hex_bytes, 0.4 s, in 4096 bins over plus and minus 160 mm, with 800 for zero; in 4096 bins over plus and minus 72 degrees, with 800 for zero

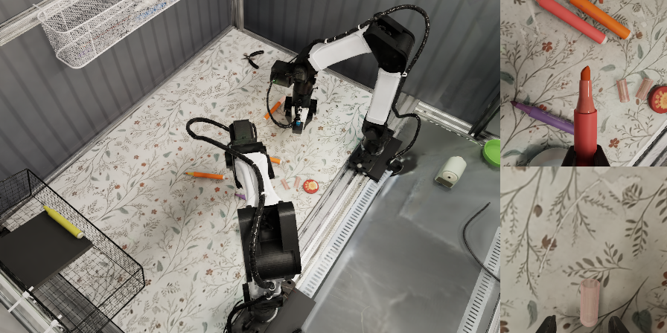R 160 960 789, -1 99 -17, -99 2 17, 36. L 24 878 536, 19 92 36, 95 -26 16, 14. Camera 998, 0 84 55, 100 0 0

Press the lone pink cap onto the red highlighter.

7E38098917FC7FF7FF9CA800800800800800800FFF
